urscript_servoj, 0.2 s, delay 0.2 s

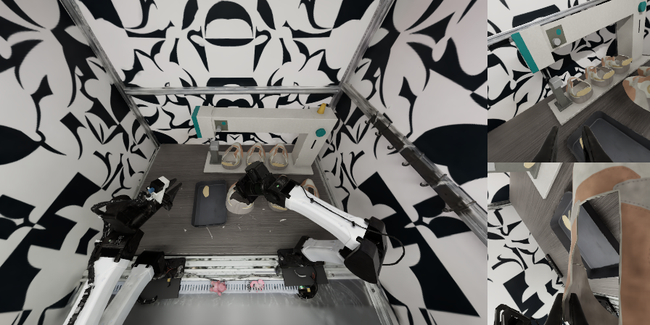R joints 43 73 62 -35 -11 93, 249 -36 217, 38 60 -70, -57 -45 -69, 5. L joints -5 31 31 -5 26 21, 252 199 286, 82 -55 -12, -56 -77 -29, 22. Camera -71 -41 802, 62 -5 -78, -7 -100 1
servoj([0.7497, 1.2721, 1.0896, -0.6103, -0.1858, 1.6297]) # right
rq_move(241) # right
servoj([-0.0873, 0.5347, 0.5380, -0.0942, 0.4601, 0.3681]) # left
rq_move(193) # left

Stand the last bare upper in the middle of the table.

servoj([0.9328, 1.2706, 0.7857, -0.2765, 0.3159, 1.6351]) # right
rq_move(255) # right
servoj([-0.0233, 0.6411, 0.7022, -0.3868, 0.3904, 0.3218]) # left
